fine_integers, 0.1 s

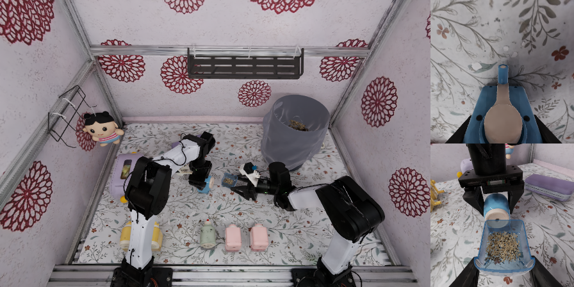R 324 -22 92, 30 90 -32, 94 -34 -8, 55. L 355 115 51, -2 -9 -100, 97 -26 0, 57. Camera -131 59 879, 65 0 -76, 0 -100 0
32367,-2223,9199,-17527,-11530,-11747,5519,35464,11468,5086,24456,18804,-1103,5709

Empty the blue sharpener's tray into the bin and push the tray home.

33276,-4973,14925,-18531,-9626,-10919,5310,35473,11561,4044,24489,18875,-1144,4658
